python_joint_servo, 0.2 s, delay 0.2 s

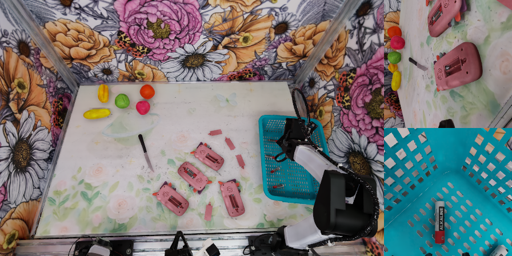R joints -9 99 53 -14 26 35, 370 -440 52, 38 -50 -78, -78 -62 2, 23. L joints -110 112 69 -83 -53 -57, 43 38 100, 87 6 -49, -46 -28 -84, 0. Camera 31 6 843, 48 -2 -88, -3 -100 1
right.servo_j([-0.158, 1.731, 0.923, -0.239, 0.448, 0.606])
right.gripper.move(0.023)
left.servo_j([-1.919, 1.947, 1.200, -1.453, -0.918, -0.992])
left.gripper.move(0.000)

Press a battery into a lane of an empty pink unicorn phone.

right.servo_j([-0.196, 1.847, 0.974, -0.144, 0.416, 0.564])
right.gripper.move(0.024)
